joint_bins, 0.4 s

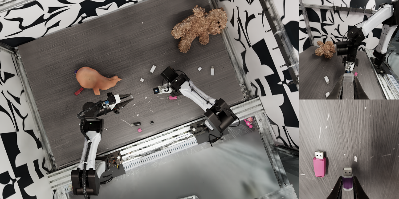R joints 23 95 57 -50 -1 -60, 254 -193 34, 2 3 -100, 99 -12 2, 16. L joints -20 81 43 33 67 0, 266 37 260, 3 -100 -6, -100 -3 9, 16. Camera 172 -28 1389, 5 -1 -100, -34 -94 0

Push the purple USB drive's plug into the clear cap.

126 126 116 197 85 181 26 120 134 129 135 123 126 28
